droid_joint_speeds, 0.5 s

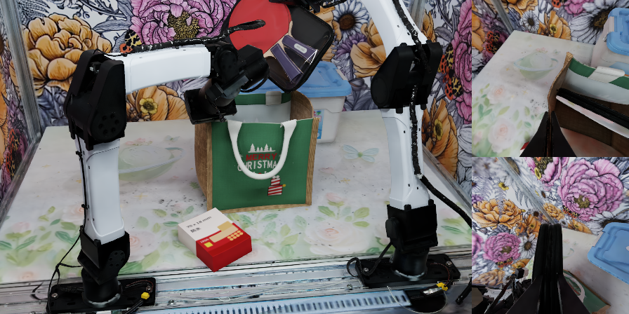R joints 11 114 147 -60 -44 17, 436 -94 454, 49 81 -31, 59 -58 -56, 15. L joints -54 95 90 -69 -46 -66, 297 95 235, 70 25 -66, 31 -95 -3, 6. Camera -721 130 717, 86 -10 -50, -11 -99 0

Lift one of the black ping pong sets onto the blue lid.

[-0.14, 0.17, -0.01, 0.31, 0.03, 0.48, 1.00, 0.00, -0.01, 0.00, 0.00, 0.00, 0.01, 1.00]
